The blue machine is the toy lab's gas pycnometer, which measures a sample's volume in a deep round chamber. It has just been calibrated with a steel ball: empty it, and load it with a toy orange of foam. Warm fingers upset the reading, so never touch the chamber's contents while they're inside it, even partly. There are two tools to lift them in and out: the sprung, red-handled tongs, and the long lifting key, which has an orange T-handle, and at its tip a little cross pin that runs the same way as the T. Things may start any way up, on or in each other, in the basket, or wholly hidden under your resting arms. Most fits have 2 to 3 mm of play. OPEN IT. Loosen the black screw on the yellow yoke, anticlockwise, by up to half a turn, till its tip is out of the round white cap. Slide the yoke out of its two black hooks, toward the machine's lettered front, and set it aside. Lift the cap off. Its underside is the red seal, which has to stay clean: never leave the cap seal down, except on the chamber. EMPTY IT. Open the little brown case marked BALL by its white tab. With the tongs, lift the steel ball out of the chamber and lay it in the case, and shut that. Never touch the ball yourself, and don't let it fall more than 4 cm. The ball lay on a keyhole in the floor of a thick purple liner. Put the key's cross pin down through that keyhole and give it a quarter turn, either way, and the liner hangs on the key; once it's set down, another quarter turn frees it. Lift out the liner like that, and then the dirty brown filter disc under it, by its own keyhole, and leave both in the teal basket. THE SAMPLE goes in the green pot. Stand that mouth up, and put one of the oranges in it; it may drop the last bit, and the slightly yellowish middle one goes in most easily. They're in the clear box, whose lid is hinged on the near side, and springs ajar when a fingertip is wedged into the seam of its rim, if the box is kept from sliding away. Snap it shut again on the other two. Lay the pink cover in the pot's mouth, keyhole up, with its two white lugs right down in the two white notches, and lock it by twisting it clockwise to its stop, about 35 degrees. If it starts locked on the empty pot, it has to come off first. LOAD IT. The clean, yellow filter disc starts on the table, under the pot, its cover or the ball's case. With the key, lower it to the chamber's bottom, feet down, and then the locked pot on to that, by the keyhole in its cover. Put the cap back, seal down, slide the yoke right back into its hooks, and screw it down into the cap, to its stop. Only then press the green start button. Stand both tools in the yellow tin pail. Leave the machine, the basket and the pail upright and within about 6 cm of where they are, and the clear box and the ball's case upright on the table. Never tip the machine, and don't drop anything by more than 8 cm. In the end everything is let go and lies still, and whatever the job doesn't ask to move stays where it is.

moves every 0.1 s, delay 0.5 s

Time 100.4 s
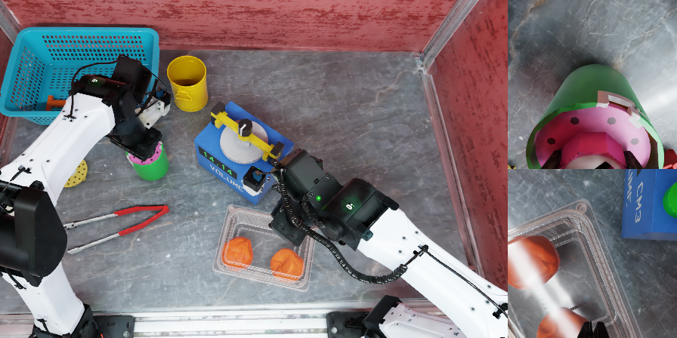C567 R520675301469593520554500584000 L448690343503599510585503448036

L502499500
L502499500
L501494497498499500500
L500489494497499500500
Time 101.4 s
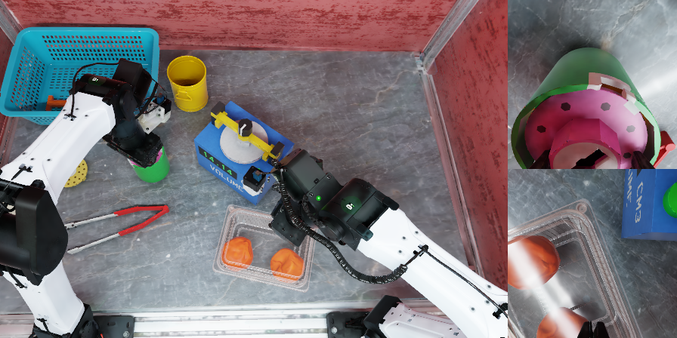C567 R520675301469593520554500584000 L448690337503600500585497447048

L500493510505499500500
L500494511506499500500
L500494511506499500500
L500493512507499500500
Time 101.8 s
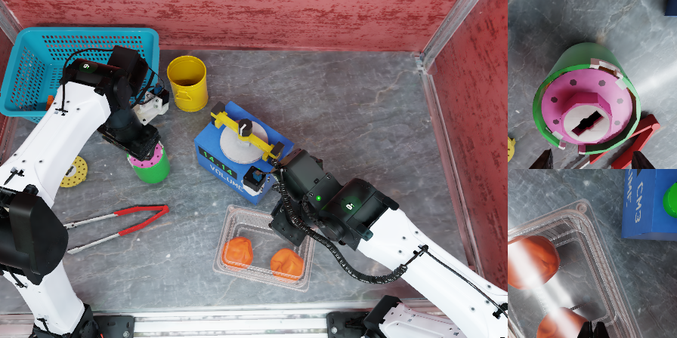C567 R520675301469593520554500584000 L448681338504600501585497447048

L500493512507499500500
L500494511506499501500
L500494509505499501500
L499495505503499501500
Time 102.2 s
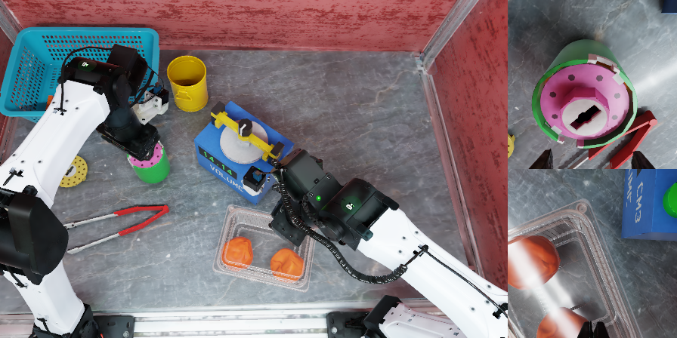C567 R520675301469593520554500584000 L448681337504600500585497447048

L499498502
hold
hold
hold
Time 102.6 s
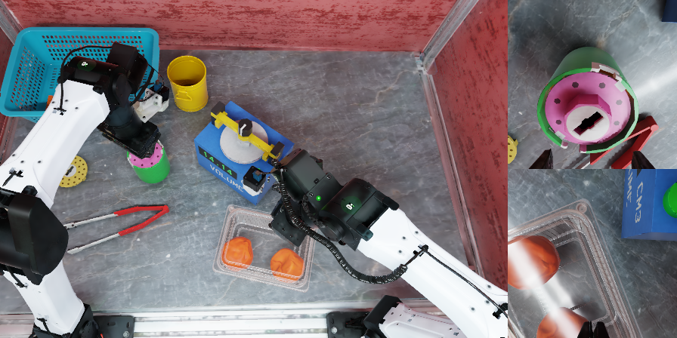C567 R520675301469593520554500584000 L449680340505600505585499447048

hold
hold
L502502499500502500500
L503505500
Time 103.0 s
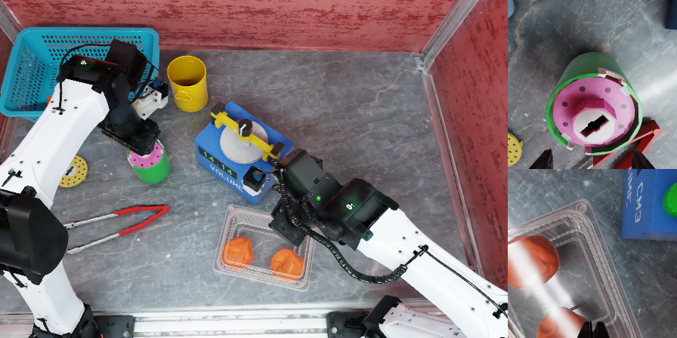C567 R520675301469593520554500584000 L448680340504600506585500448048

L503513500499504501500
L503519499498504501500
L501520498497504502500
L500523497497504502500
L500522498497504502500
L500524497496504502500
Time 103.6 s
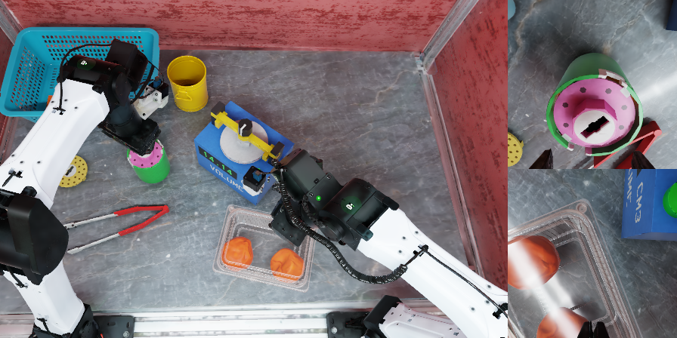C567 R520675301469593520554500584000 L449680341504600507585500447048

L500522497497503501500
L500520497497503501500
L500520496496503501500
L500518496496503501500
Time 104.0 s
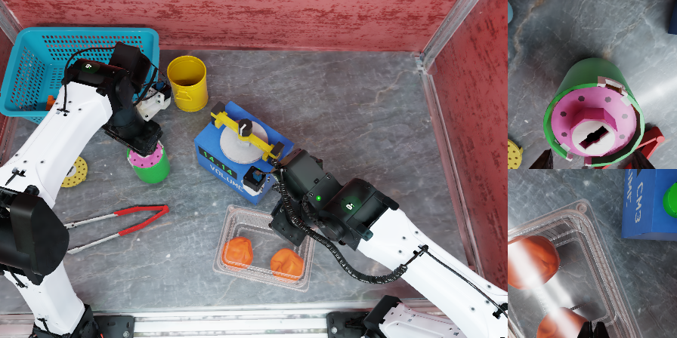C567 R520675301469593520554500584000 L449683341503600507584501446048

L500518496496503501500
L500517494496503501500
L500516495496503501500
L500514495496503501500
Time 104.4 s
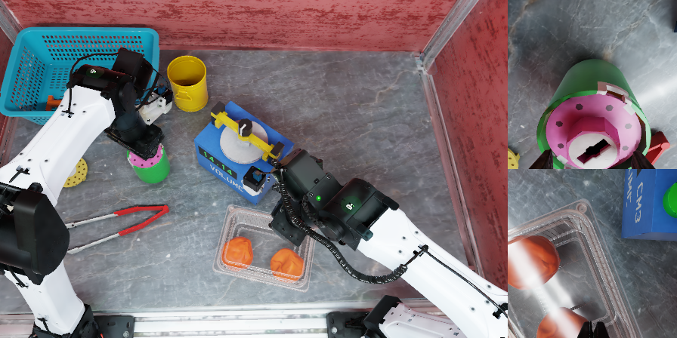C567 R520675301469593520554500584000 L449686341503600507584501446048

L500513495496503501500
L499513495496503501500
L500512495496502501500
L500508496497502501500
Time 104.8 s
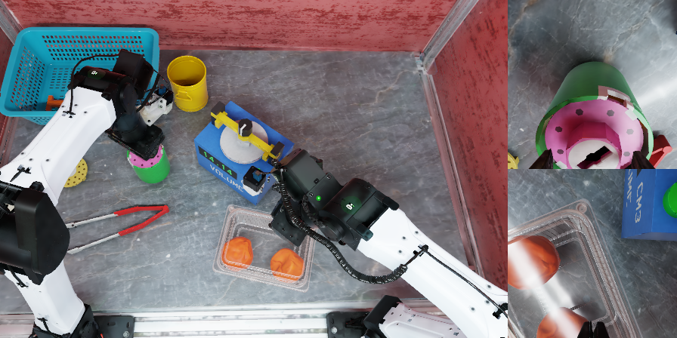C567 R520675301469593520554500584000 L449687341503600507584501446048

L500503498499501500495
L500500499500500500495
L500499500500500500490
L500498500500500500490
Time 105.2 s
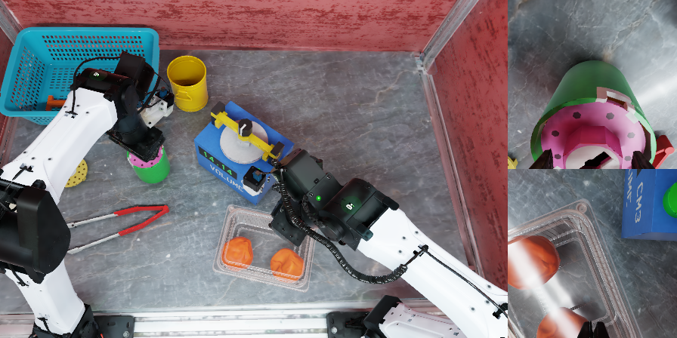C567 R520675301469593520554500584000 L449690340502600504583500444048

L500498500500500500490
L500498500500500499490
L500498500500500499495
L500498500500500500495
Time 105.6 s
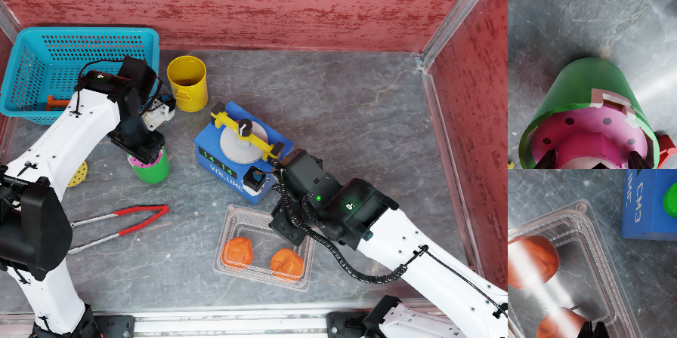C567 R520675301469593520554500584000 L449691340502600503583500444040

L500498500501503500495
L499498500501507500505
L499498500501513500500
L498498500501518500500
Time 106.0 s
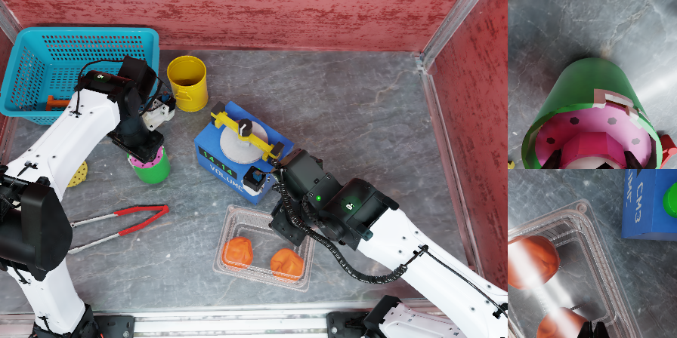C567 R520675301469593520554500584000 L449691340502600503583500444036

L498498500500519500500
L498498499500519500500
L498498499500514500500
L498498499499510500500
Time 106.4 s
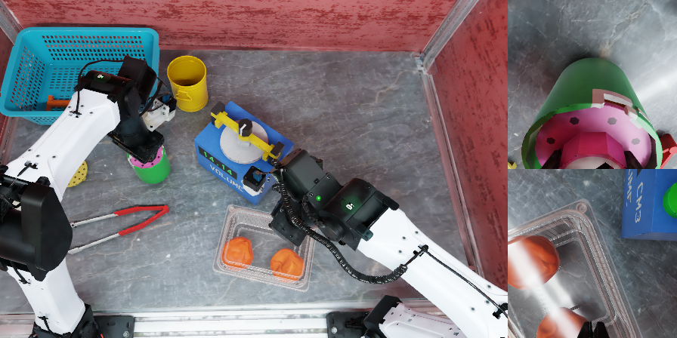C567 R520675301469593520554500584000 L449691340502600503580501440036

L498498499499505500500
L499498499
L499498499
L499498499
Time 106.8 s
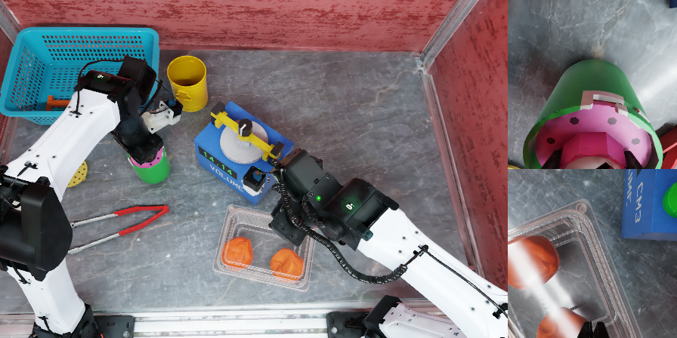C567 R520675301469593520554500584000 L449691341502600504567501426036

hold
hold
hold
hold
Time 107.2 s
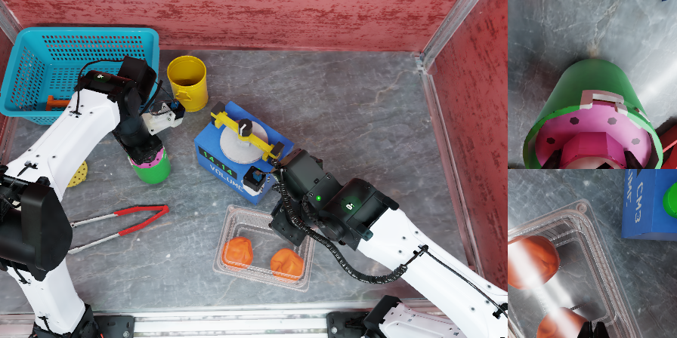C567 R520675301469593520554500584000 L449691340502600503564501423036

hold
hold
R504495504499501500531 L500500502501500499514
R509489508499502499531 L500500501501500499512
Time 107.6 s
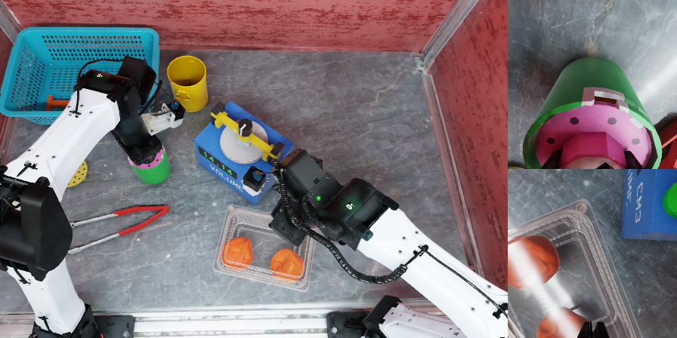C567 R520675301469593520554500584000 L449690340502600502564501423036

R513481517499504500534 L499497499500500500508
R514476523500504501515 L499493497499500500500
R513476523499504502508 L499491495
R513479524499503502500 L499485493498500500500
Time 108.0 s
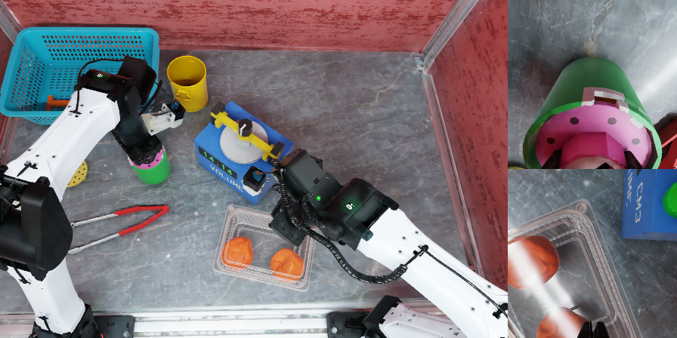C567 R520675301469593520555500584011 L449690340502600502564500423039

R513482525499504503500 L499481491497501500500
R513483528500504503500 L499476491497501499500
R514485530500505503500 L503474488498504496512
R513485531500505503500 L507475483497506493512
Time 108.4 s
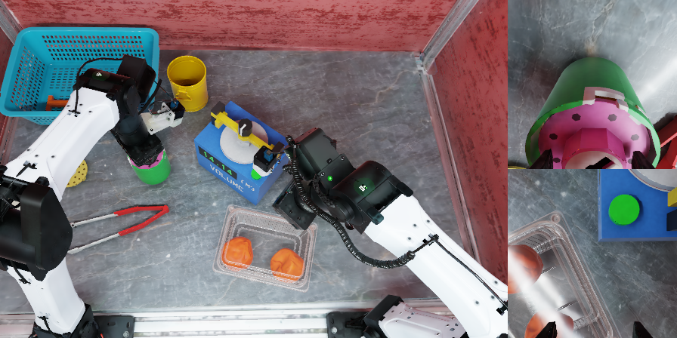C567 R525667310470592525562499579043 L449689340503600503564500423048

R513487532500505503500 L510474481498508491508
R514489532501505503500 L513470480500510489500
R514490533501505503500 L515467480502511487500
R514491532501505504500 L515467480502511486500
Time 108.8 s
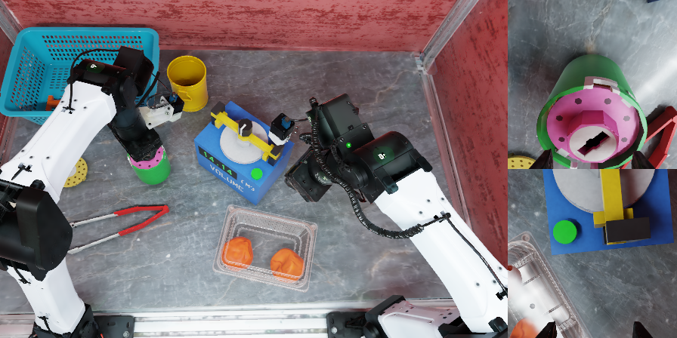C567 R530661322470591530568499573043 L450683340504600502563499423052

R514494535501505504500 L517469482502512484500
R514499535502506504500 L518470484502513484500
R512501533502505503500 L518473485503513484500
R509504530502504503500 L522471487503514482500
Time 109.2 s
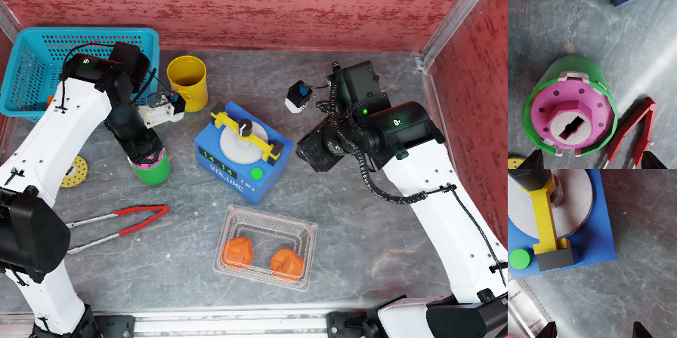C567 R536657334471589535575498567043 L453677336513599499557492418060

R506503528503503503500 L525469488504515480500
R502501519503502503500 L528468492505516478500
R498499511502500503500 L530470493505517477500
R496497505502499503500 L532472495506518477500
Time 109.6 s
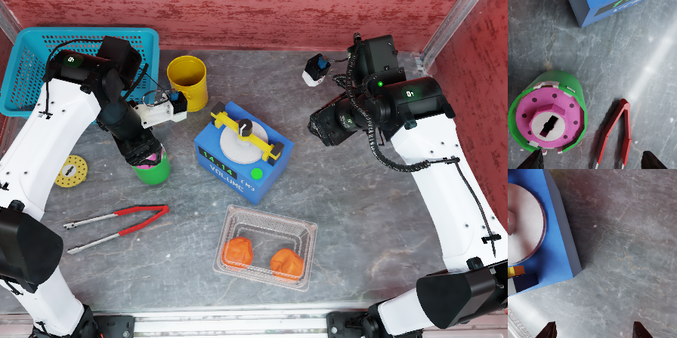C567 R543656347473588539581499559043 L458670333528596498544485411060

R495497504502499503500 L534474496505518477500
R496498503 L535478498505518477500
R496498503 L536482500504518477500
R497499502 L536486502504516478500
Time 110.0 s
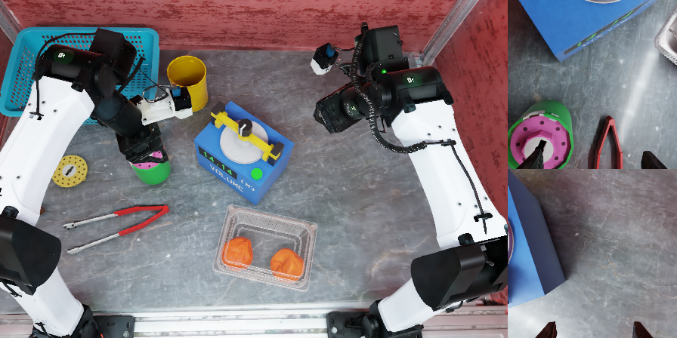C567 R545658352474588540582498556043 L465663332544590498530483406060

R498500501 L536487505504516478500
L540489509506515479500
L543491513507515479500
L533494508505512484500
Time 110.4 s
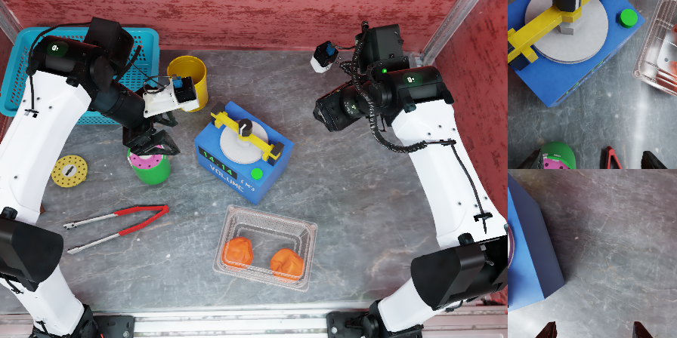C567 R544657353473587541582499557043 L473656334561579496512486402060

L530495508504510485500
L527495508504509487500
L527495508504508487500
L526497507503508489500
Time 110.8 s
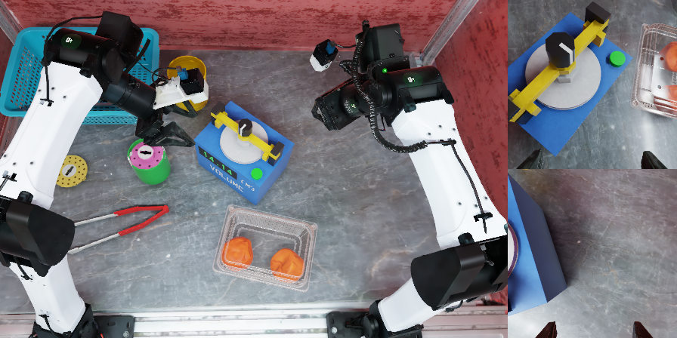C567 R543657353471586542582499557043 L482654338573568491497490401060

L522498504502507490500
L519498504502506491500
L517499501501505493500
L516499502501504493500
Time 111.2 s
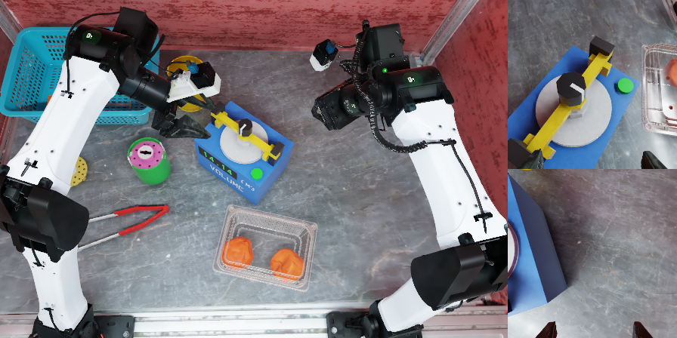C567 R543657353471586542582499557043 L490653342579559488488496401060

L516499502501504494500
L516500502501504494500
L514500502501504494500
L511500499500503495500
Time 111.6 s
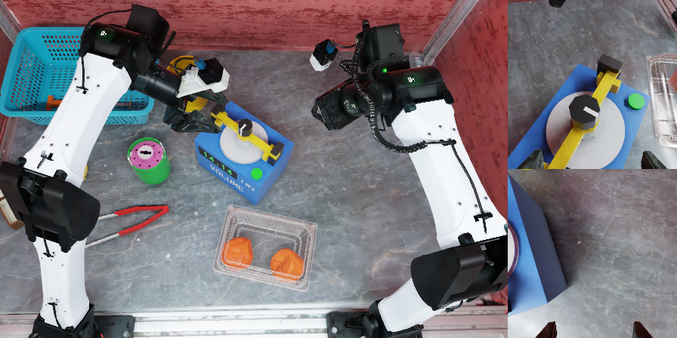C567 R543657353471586542582499557043 L494654344582556486484498401060

L509499498500503496500
L508499497500503497500
L507499497500502497500
L507500496499502497500
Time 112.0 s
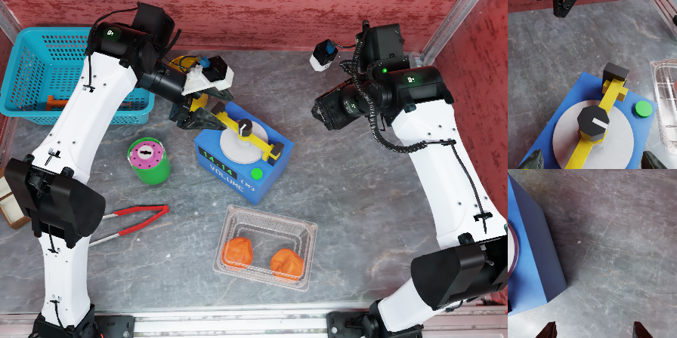C567 R543657353471586542582500557043 L496654346584553485482501402060

L506502496498502498500
L504502497
L501502499
L500503500
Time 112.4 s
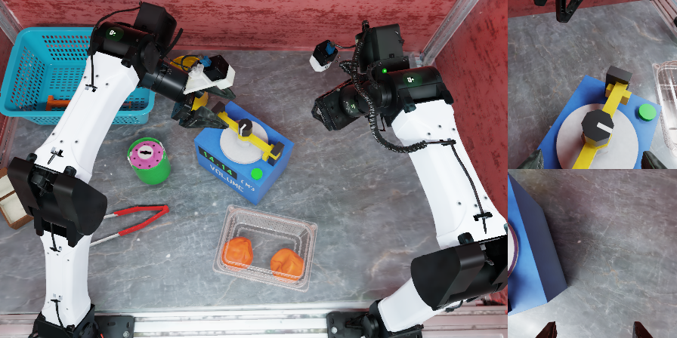C567 R543657353471586542582500557043 L497653346584552485481502402060

hold
hold
hold
L501504500500501500500
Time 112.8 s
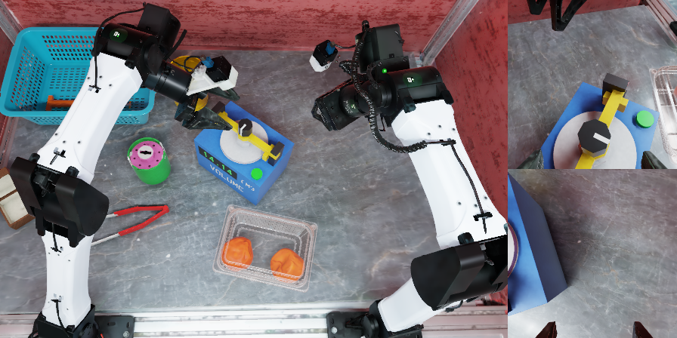C567 R543657353471586542582500557043 L499653345585550483480502402060

L504507499501502500500
L509514498500504500500
L512518497500505500500
L512517497500505500500
L510515498501504500500
L508511499501503500500
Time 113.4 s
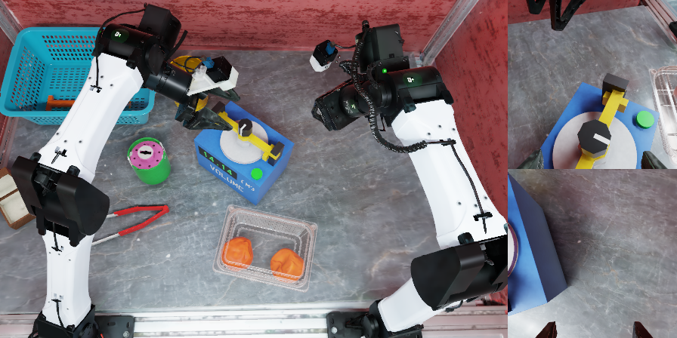C567 R543657353471586542582500557043 L499654345585550483479502402060

L507510499501503500500
L507510499
L506509499501503500500
L506507499
